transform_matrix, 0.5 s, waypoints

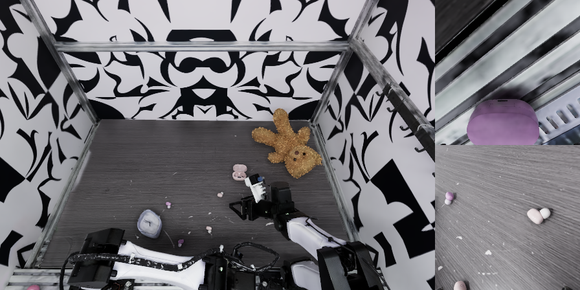R 247 -143 85, 40 76 -51, 52 -65 -55, 73. L -23 -59 66, 2 0 -100, -63 -78 -1, 77. Camera -116 -61 891, 62 -1 -78, 0 -100 1
right matrix: 0.750 0.524 0.403 0.247 0.043 -0.647 0.761 -0.143 0.660 -0.554 -0.508 0.085; gripper: 0.073
left matrix: 0.775 -0.632 0.023 -0.023 -0.632 -0.775 -0.003 -0.059 0.020 -0.013 -1.000 0.066; gripper: 0.077

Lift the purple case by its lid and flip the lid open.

right matrix: 0.621 0.642 0.451 0.258 0.124 -0.648 0.751 -0.133 0.774 -0.410 -0.482 0.089; gripper: 0.074
left matrix: 0.785 -0.619 -0.001 -0.027 -0.619 -0.785 0.008 -0.051 -0.006 -0.006 -1.000 0.076
